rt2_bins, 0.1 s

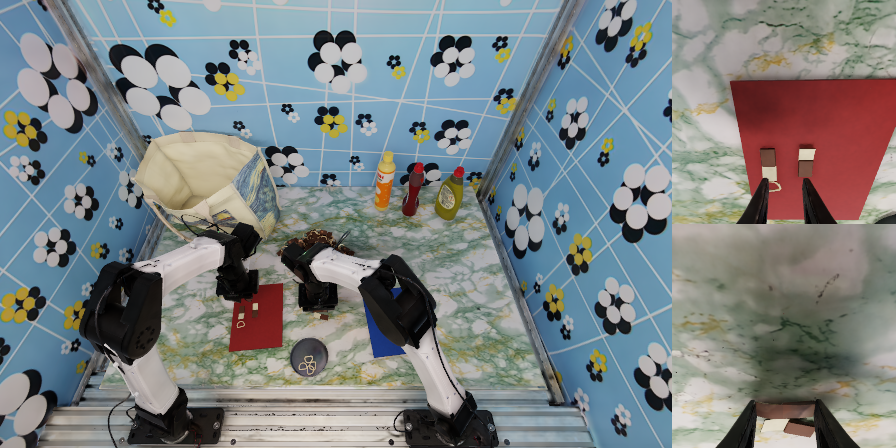R 288 -3 13, 0 0 -100, 7 -100 0, 40. L 298 200 56, -1 1 -100, 9 -100 -1, 24. Camera -120 -60 886, 63 1 -77, 1 -100 -1

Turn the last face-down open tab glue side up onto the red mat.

0 128 128 136 128 128 128 159 128 128 128 128 128 128 188
